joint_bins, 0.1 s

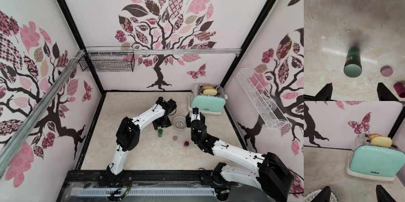R joints 41 66 30 20 52 -1, 327 -195 222, 96 -20 -17, -16 -96 22, 64. L joints -43 121 109 -79 1 -61, 287 19 115, -1 1 -100, 28 -96 -1, 64. Camera -124 72 885, 65 1 -76, 0 -100 -2

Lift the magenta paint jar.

128 126 132 110 122 133 180 128 128 128 128 128 128 181
